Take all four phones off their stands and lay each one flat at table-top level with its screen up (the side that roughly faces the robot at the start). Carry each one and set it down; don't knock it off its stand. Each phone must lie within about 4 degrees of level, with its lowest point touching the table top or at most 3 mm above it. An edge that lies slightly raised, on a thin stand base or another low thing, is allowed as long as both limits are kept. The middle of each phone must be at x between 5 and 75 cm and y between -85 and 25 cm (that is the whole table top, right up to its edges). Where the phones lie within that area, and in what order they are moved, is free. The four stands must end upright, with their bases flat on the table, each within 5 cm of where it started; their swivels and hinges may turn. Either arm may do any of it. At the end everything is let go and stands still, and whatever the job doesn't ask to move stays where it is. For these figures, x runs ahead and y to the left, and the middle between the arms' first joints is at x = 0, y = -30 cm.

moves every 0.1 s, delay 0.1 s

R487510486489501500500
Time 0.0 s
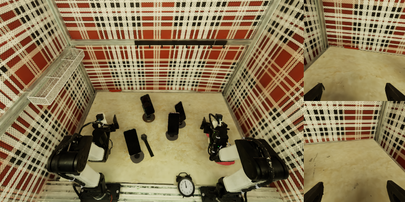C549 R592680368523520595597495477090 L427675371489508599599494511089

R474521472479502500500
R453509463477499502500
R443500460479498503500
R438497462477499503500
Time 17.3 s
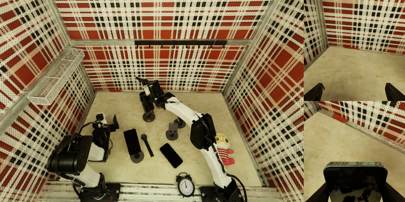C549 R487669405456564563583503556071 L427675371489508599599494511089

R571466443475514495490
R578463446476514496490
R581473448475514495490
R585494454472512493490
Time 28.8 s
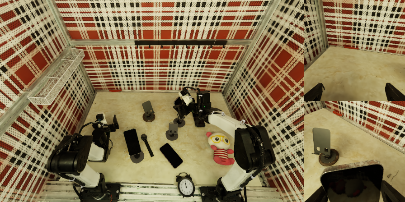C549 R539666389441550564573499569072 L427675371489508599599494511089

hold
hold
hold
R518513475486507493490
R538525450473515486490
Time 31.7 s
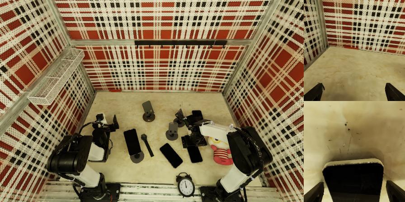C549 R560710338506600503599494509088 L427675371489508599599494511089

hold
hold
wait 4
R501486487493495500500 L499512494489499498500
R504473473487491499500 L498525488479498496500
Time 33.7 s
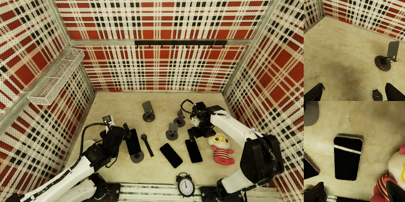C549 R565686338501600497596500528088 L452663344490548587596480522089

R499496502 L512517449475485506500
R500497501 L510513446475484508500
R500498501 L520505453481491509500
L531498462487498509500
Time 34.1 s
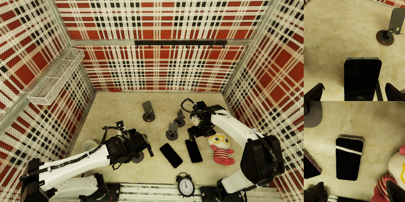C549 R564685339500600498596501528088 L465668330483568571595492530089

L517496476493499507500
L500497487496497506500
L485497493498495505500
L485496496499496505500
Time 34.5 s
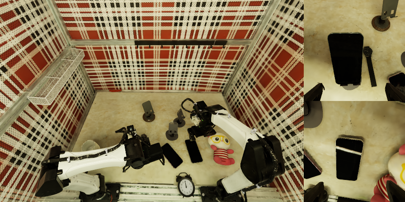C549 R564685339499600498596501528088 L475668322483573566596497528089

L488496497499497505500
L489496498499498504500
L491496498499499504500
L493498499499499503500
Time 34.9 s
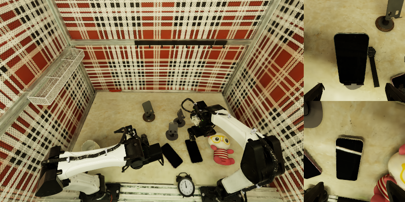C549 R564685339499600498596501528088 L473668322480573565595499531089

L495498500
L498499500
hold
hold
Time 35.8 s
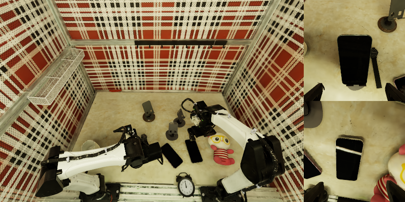C549 R564685339499600498596501528088 L472669323479573565595500532089

L499536535504505499500
L492528526502502501500
L490522519501501502500
L496513512
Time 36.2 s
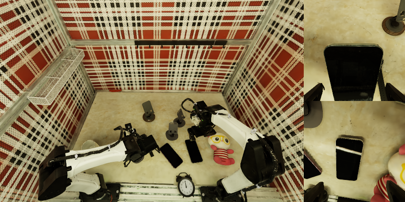C549 R564685339499600498596501528088 L468680333477572566595501532089

L500509506
L503506503
L503505501
L501505501
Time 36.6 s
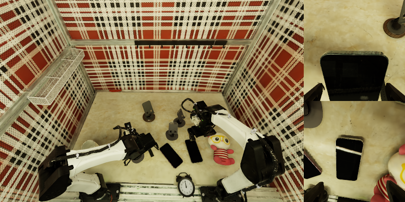C549 R564685339499600498596501528088 L468681335477571566595500532089

L501506500
L501505500
L501503500
hold
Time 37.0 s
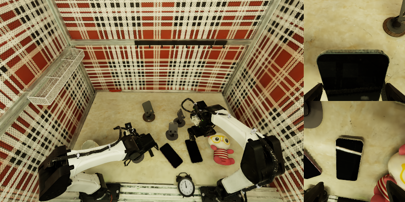C549 R564685339499600499596501528088 L468682335478571566595501531089

hold
hold
hold
L499500500500500500469
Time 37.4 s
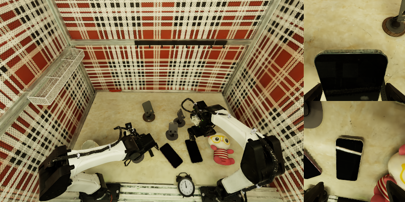C549 R564685339499600499596501528088 L468682335478571567595501531089

L499500500500500500469
L494495503498501502484
L489491505496501504488
L492477509499500502488
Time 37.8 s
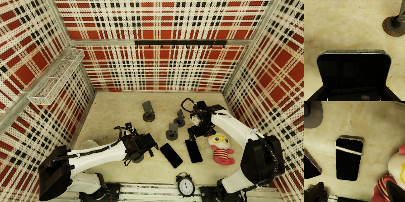C549 R564685339499600499596501528088 L468682335478572566595502531071

L498463512502500498488
L502464511504500497490
L502471508504500496490
L500482504503500498490
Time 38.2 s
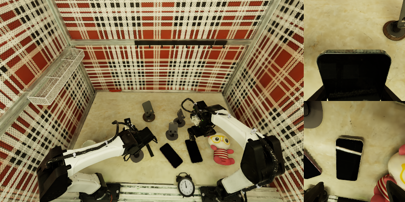C549 R564685339499600499596501528088 L467677338477573565595502531071

L499487502
L500487503503500498490
L501486504504500498490
L501487504504499498490
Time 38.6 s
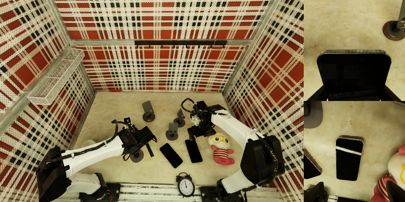C549 R564685339499600499596501528088 L466676338477573564595503530071

L501490503503499498490
L500494502
L498498501
L499498501
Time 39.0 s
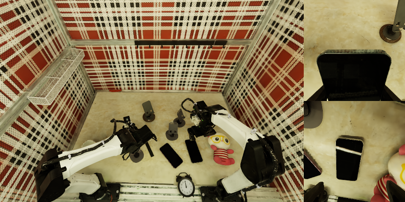C549 R564685339499600499596501528088 L467674338479572566595501530071

L499498501
L499498501
hold
hold
hold
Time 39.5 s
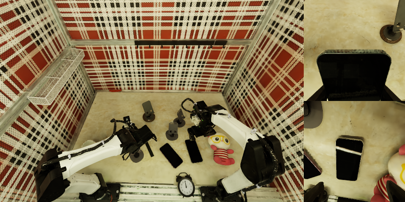C549 R564685339499600499596501528088 L467673339478572566595501530071

hold
hold
hold
L495498495481511499490
L489496489462522497490
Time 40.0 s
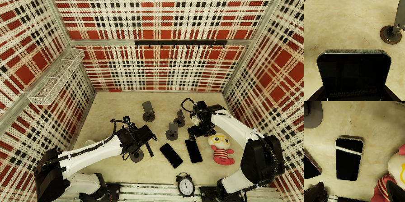C549 R564685339499600499596501528088 L466673339478572565595501531071

L477485510457522491490
L472481526460521486490
L467503538464519486490
L466528542467519488490
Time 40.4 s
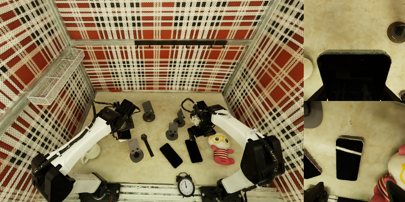C549 R564685339499600499596501528088 L453663350487589543596501528071

L469552537470521489490
L472558537475521489490
L475558537483520490490
L476557540489519490490
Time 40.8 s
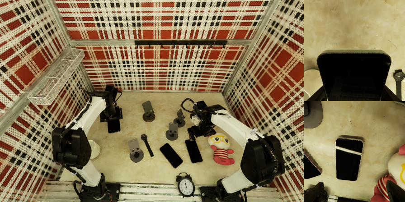C549 R564685339499600499596501528088 L436676365493599515598504521071

L476559540494516491490
L475562542498513492490
L480562535499510493490
L486561528500507493490
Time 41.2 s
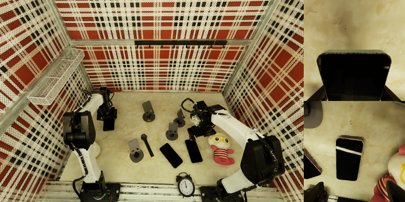C549 R564685339499600499596501528088 L424694376495600506599504512071

L497550515499506493490
L506541505498505492490
L511527500498504492490
L513521497498504492490
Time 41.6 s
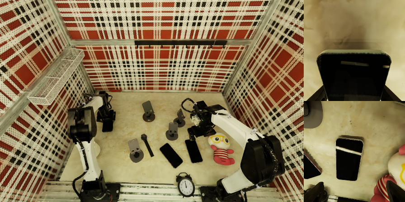C549 R564685339499600499596501528088 L419706381495600505599504510071

L513518494497503492490
L513518493496503492490
L513518492496503492490
L513518492496503492490
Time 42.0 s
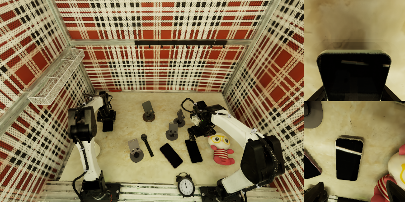C549 R564685339499600499596501528088 L419707382496600506599504509071

L511516493496503493490
L508510496498502495490
L505503499500501497519
L502499500501500498519
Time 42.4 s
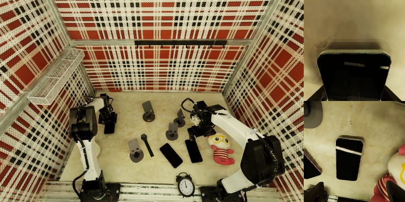C549 R564685339499600499596501528088 L421712380501600502600498507073

L501498501501500499514
L500498500
L499498500
L499498500
L499498500
L499498500
L499498500
L499498500
L499498500
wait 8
L502478487494500500500
L504458473488500499500
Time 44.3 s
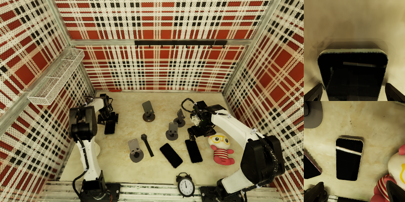C549 R564685339499600499596501528088 L422711380503600502600497507089

L502435489495500500500
L499422510505500501500
L499444513506500501500
L500472504
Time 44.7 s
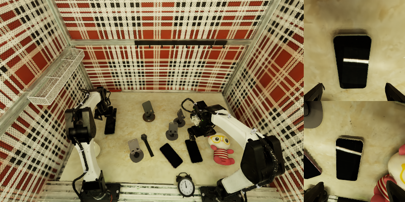C549 R564685339499600499596501527088 L422692381503600504600497507089

L501498492495500500500
L501507492494500500500
L501506496496500500500
L501506499497500500500
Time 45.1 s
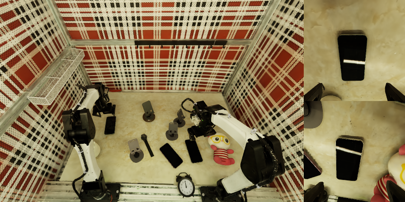C549 R564685339499600499596501527088 L422687380503600505600497507089

L501506501
L501506501
L501505502
L501504501
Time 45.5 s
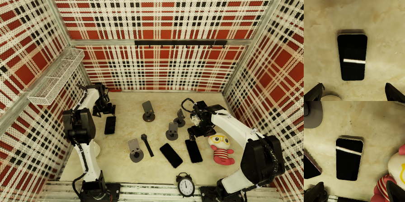C549 R564685339499600499596501527088 L422688380503600504600497507089

L500502502
hold
hold
hold
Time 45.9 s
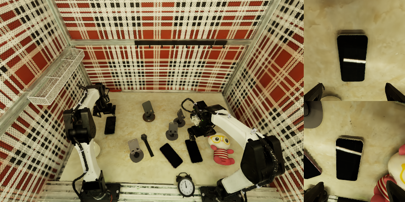C549 R564685339499600499596501527088 L422689380503600503600497507089

hold
hold
hold
hold
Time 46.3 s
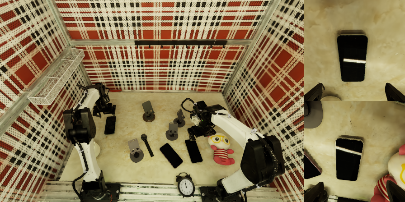C549 R564685339499600499596501527088 L422689380503600503600497507089

hold
hold
hold
hold
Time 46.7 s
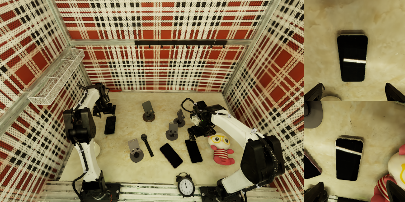C549 R564685339499600499596501527088 L422689380503600503600497507089

hold
hold
hold
hold
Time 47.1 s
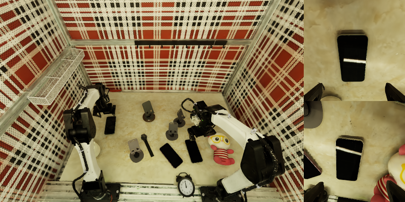C549 R564685339499600499596501527088 L422689380503600503600497507089

done
